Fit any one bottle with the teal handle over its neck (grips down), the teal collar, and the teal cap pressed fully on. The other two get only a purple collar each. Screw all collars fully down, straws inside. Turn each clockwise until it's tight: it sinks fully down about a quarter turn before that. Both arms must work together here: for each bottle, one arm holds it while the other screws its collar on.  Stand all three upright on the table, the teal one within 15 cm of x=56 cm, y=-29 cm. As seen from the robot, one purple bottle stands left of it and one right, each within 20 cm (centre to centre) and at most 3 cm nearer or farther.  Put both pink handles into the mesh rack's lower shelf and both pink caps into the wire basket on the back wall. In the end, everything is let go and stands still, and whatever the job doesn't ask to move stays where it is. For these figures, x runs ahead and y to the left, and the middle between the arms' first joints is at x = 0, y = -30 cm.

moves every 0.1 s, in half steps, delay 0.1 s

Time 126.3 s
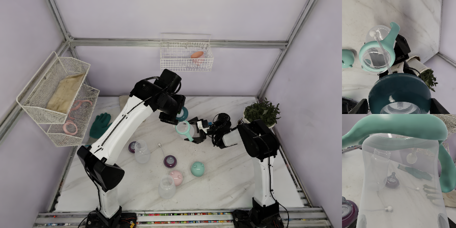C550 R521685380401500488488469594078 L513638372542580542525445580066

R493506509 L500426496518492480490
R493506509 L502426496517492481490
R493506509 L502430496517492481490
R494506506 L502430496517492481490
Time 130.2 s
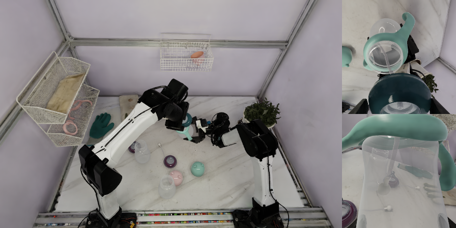C550 R520686381401500488488471595078 L518647371539583541519449584066

L486552503487502515490
L492540505493502511490
L490530503496502506490
L492532505496500506490
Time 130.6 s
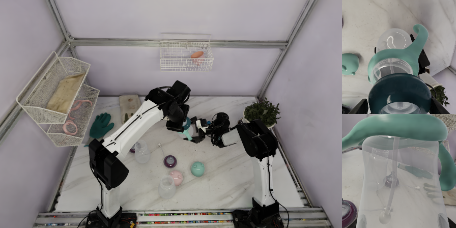C550 R520686381401500488488472595078 L518654372534587536522456587066

L497532508
R500490498 L497532508
R500488498 L496536506494500506490
R498488494506498502490 L494538504494500506490
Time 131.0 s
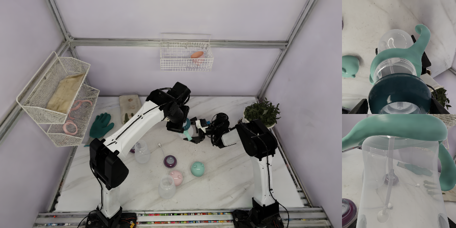C550 R520687382401500490490474596078 L518656373533587536522456587066

R495486492508498501490 L496540502493502507490
R495486492508498501490 L496546502491502509490
R495486492508498501490 L498548502491502509490
R495486492506498502490 L500546500491502507490
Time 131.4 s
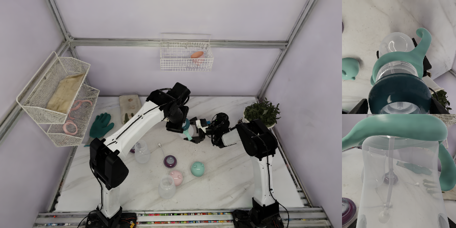C550 R521688383400501490490474596078 L517657373532588536522456587066

R497486492506498502490 L500546500491502507490
R497486492 L500546500491502507490
R495484492506496502490 L502544502491502507490
R496482494504496502490 L502542502491502507490
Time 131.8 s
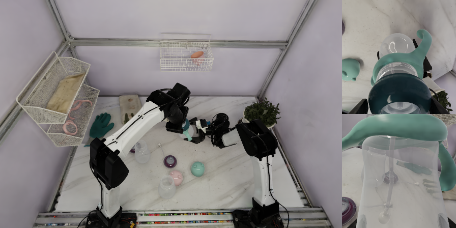C550 R521688382400501490490474596078 L517658373531588536522457587066

R496484494 L502542502491502507490
R496484494504496502490 L504540502490502505490
R496486494 L508540501490504503490
R496490494 L510538501492504503490
